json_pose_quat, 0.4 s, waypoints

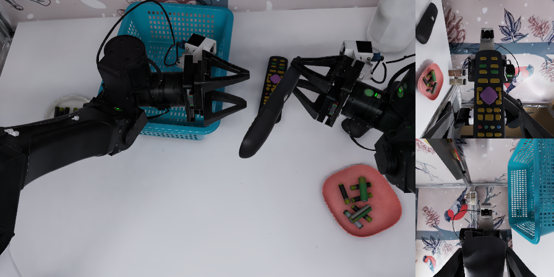R 390 -135 240, 50 87 -1, -2 0 -100, 47. L 362 -39 237, 1 -100 -1, 3 -1 100, 71. Camera 10 -15 724, 47 4 -88, 3 -100 -3
{"right": {"position": [0.390, -0.135, 0.240], "rotation": [0.680, -0.685, 0.191, -0.175], "gripper": 0.047}, "left": {"position": [0.362, -0.039, 0.237], "rotation": [0.702, 0.712, 0.016, -0.006], "gripper": 0.071}}

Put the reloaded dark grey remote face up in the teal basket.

{"right": {"position": [0.389, -0.135, 0.244], "rotation": [0.681, -0.684, 0.190, -0.179], "gripper": 0.001}, "left": {"position": [0.345, -0.060, 0.241], "rotation": [0.705, 0.709, 0.010, -0.006], "gripper": 0.072}}
